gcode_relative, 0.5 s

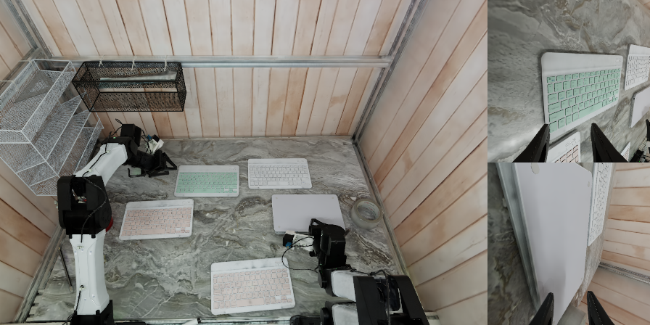R 297 -303 56, 86 0 -51, 51 0 86, 31. L 523 198 83, 24 -60 -76, -3 -79 61, 42. Camera -119 -60 908, 63 -2 -78, -2 -100 0

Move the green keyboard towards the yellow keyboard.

T1 G91 G1 X-7.0 Y0.5 Z11.0 A0.1 B3.9 C0.1 S31.8
T2 G91 G1 X0.0 Y0.0 Z0.0 A0.0 B0.0 C0.0 S42.3
